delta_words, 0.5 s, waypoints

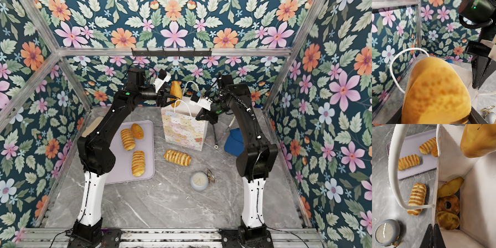R 55 626 539, -68 72 12, 20 2 98, 2. L -48 570 628, 96 23 18, 21 -9 -97, 60. Camera 893, 0 78 63, 100 0 0

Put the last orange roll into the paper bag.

R right 0 close 2 L left 3 down 27 away 9 tipaway 4 ccw 1 tipleft 2 close 41
